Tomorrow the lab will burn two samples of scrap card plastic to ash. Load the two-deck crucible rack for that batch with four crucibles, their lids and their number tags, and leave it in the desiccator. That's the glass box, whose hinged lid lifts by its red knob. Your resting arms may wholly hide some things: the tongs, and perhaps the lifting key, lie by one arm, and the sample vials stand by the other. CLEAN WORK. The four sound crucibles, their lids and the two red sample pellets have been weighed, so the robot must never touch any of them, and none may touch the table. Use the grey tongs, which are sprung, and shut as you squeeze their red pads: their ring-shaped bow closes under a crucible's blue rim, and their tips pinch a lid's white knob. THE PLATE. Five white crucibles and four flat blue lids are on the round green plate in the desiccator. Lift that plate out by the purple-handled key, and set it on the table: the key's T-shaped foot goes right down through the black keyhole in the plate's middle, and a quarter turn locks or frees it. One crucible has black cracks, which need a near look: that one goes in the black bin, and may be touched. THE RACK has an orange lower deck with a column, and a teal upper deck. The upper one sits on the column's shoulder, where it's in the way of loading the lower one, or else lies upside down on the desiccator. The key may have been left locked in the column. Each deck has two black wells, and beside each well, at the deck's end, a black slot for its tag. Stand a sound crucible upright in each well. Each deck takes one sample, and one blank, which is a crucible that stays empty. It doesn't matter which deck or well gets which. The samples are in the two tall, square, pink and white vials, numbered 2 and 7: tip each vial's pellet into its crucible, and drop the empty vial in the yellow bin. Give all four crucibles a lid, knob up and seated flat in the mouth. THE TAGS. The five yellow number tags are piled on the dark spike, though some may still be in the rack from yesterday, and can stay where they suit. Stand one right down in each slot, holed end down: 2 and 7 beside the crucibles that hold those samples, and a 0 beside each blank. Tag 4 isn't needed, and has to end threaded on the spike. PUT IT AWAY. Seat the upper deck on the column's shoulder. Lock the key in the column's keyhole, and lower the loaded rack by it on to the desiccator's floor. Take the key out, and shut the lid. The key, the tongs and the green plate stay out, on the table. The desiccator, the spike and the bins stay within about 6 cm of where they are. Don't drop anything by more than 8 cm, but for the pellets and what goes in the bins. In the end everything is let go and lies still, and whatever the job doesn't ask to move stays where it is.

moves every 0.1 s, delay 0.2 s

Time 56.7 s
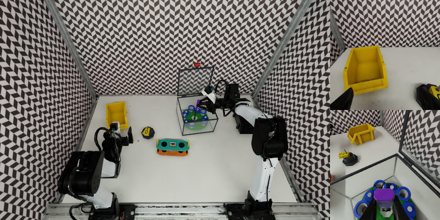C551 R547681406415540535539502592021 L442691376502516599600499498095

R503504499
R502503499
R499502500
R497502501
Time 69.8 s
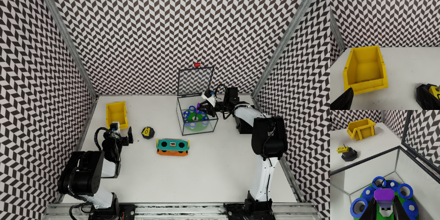C551 R548687405416541534538501592021 L442691376502516599600499498095

R500505502
R500504502
R500502501
R500502501
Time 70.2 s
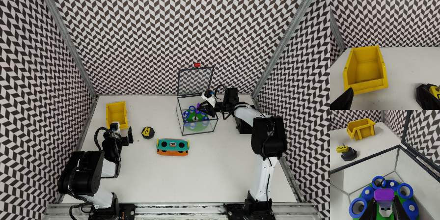C551 R548688405416541534538501592021 L442691376502516599600499498095

R500502501
R500502501
R500502501
R500502501
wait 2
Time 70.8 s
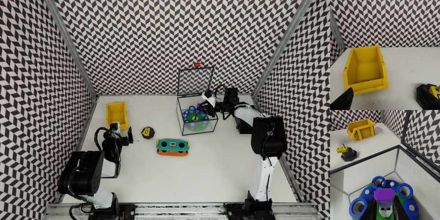C551 R548688405415541534538501592021 L442691376502516599600499498095

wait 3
R500500500500508500490
R500497499500516500490
R500497498500523499490
R500497499498528499490
R500497501497531500490
